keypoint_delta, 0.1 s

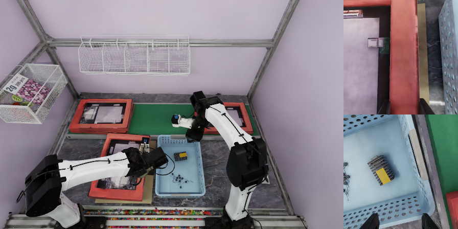R 96 724 454, -24 97 4, 30 3 95, 45. L -121 775 339, -10 87 49, 99 13 -4, 31. Camera 873, 1 78 63, 100 -1 0

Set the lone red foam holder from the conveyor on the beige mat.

R477543482526498465469500479 L493540504477483522539493519
